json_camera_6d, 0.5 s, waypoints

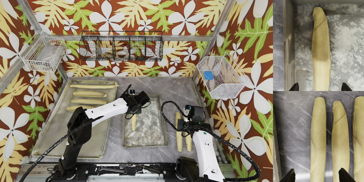R 282 206 811, 4 20 98, 99 9 -6, 54. L -25 120 889, -4 18 98, 100 -3 4, 56. Camera 881, 0 -63 -78
{"right": {"position": [0.282, 0.206, 0.811], "rotation": [0.101, -0.976, 0.192, 0.994, 0.091, -0.058], "gripper": 0.054}, "left": {"position": [-0.025, 0.120, 0.889], "rotation": [-0.037, -0.983, 0.181, 0.999, -0.030, 0.043], "gripper": 0.056}}

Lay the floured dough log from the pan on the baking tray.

{"right": {"position": [0.282, 0.206, 0.811], "rotation": [0.101, -0.976, 0.192, 0.994, 0.091, -0.058], "gripper": 0.053}, "left": {"position": [-0.021, 0.162, 0.962], "rotation": [-0.088, -0.890, 0.447, 0.995, -0.058, 0.079], "gripper": 0.056}}
